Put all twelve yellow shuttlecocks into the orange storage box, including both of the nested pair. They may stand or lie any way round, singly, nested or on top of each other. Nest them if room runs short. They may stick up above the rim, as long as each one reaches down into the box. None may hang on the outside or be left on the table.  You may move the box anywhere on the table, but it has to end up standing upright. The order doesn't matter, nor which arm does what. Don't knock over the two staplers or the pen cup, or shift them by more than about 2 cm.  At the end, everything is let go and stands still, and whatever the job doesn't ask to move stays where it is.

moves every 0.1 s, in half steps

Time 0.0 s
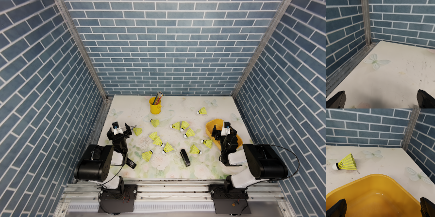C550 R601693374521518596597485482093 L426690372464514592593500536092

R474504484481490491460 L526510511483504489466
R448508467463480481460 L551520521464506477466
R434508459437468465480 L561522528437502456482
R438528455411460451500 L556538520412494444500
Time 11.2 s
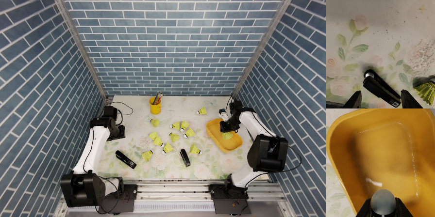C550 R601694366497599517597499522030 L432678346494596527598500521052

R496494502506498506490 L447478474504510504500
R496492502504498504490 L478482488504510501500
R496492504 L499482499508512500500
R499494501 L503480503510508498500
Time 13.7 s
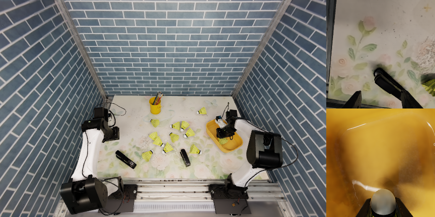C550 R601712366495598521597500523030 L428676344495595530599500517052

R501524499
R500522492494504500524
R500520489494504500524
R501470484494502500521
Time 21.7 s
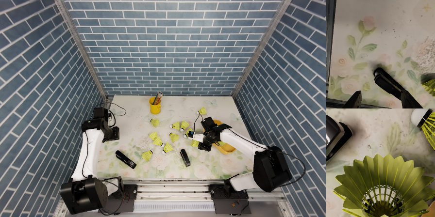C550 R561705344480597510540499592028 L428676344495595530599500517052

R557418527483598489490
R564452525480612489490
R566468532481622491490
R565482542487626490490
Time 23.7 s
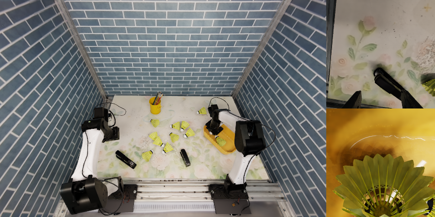C550 R589716374513599507560498420028 L428676344495595530599500517052

R517518519510504493490
R519502515508504491490
R519500509505504491490
R518500504503504491490
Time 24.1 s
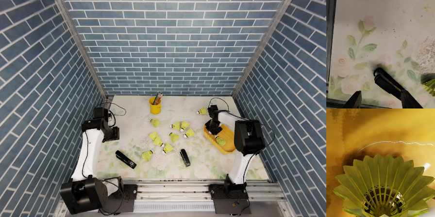C550 R589718376513599511560501420028 L428676344495595530599500517052

R518500501501502493490
R517500500500502494490
R510500498
R507500498
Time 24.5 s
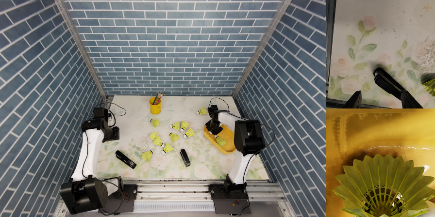C550 R590718376516598511559500420028 L428676344495595530599500517052

R504500498
hold
hold
hold
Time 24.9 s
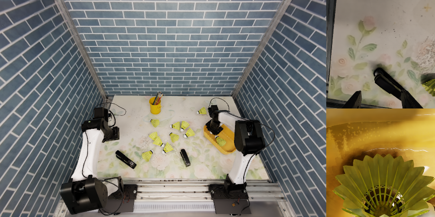C550 R591718376516598511559499419028 L428676344495595530599500517052

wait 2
R499498499500500500524
R499496499500500500524
R493454496500500500521
R487412490
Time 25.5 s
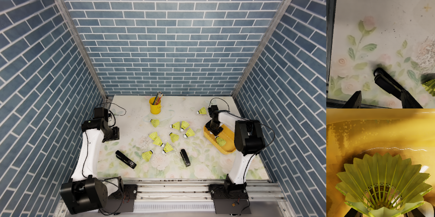C550 R591717375516598510559498419050 L428676344495595530599500517052

R449378490501488501500
R412358494504476501500
R361396486503438503500
R337448474497410503500
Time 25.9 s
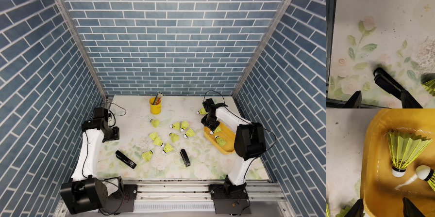C550 R576701376514598515573500431050 L428676344495595530599500517052

R335486467493388502500
R337496474494378503500
R335498481499372504507
R330500487500368506507
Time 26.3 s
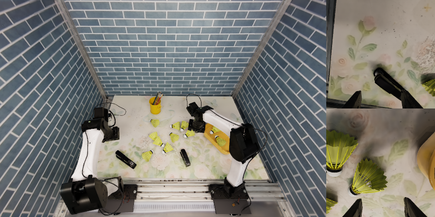C550 R552702369506599516599497485055 L428676344495595530599500517052

R319502496504370507500
R310500496506372508500
R330498495506400508500
R353496495504424510500
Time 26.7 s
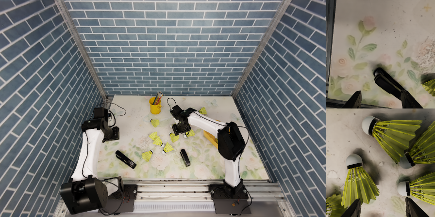C550 R527704368495598517591498541056 L428676344495595530599500517052

R408492498503456508500
R449490501502476507500
R476490499500488506500
R480490500500492506500
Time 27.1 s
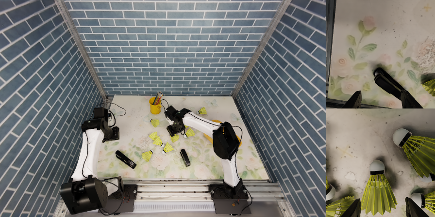C550 R520704368492598517585498552056 L428676344495595530599500517052

R482490502500494506500
R482490502499494507500
R483492500500496506500
R489496497
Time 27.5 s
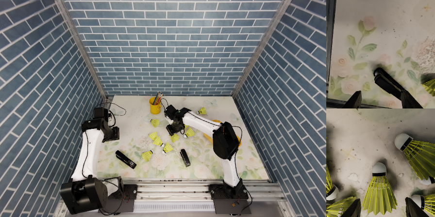C550 R519703369490598518584499554056 L428676344495595530599500517052

R494500497
R494500497
R496500499
hold
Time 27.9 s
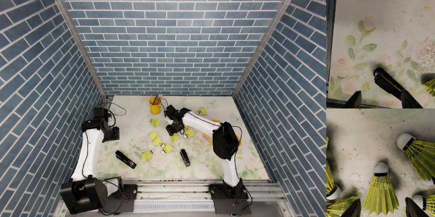C550 R518703368490598517584500554056 L428676344495595530599500517052

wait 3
R496518507
R493534513
R491560519
R489576520
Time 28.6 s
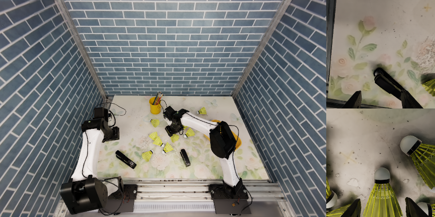C550 R517708370490598516584499554056 L428676344495595530599500517052

R493576516
R497572511
R500552508
R500536508
